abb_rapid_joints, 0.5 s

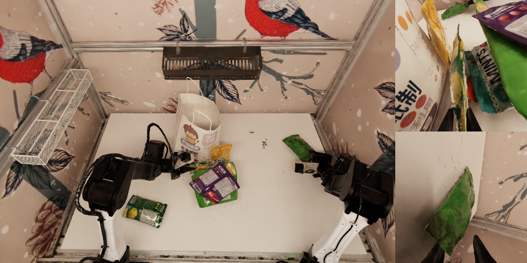R joints -30 117 49 39 -35 -108, 460 -453 42, 90 15 -42, 41 7 91, 34. L joints -12 114 55 15 53 52, 393 76 59, 24 -87 -43, -96 -15 -22, 16. Camera -120 22 909, 64 3 -77, 2 -100 -2
T_ROB_R: MoveAbsJ [-29.7,117.0,49.1,38.8,-35.4,-107.8], vmax, fine, tool0;
T_ROB_R: g_MoveTo 33.8;
T_ROB_L: MoveAbsJ [-12.4,114.3,55.3,15.4,53.4,52.1], vmax, fine, tool0;
T_ROB_L: g_MoveTo 16.2;

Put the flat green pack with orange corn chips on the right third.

T_ROB_R: MoveAbsJ [-33.1,103.0,49.2,8.4,-36.3,-111.0], vmax, fine, tool0;
T_ROB_R: g_MoveTo 35.3;
T_ROB_L: MoveAbsJ [-12.4,114.3,55.4,16.3,54.1,52.7], vmax, fine, tool0;
T_ROB_L: g_MoveTo 16.8;
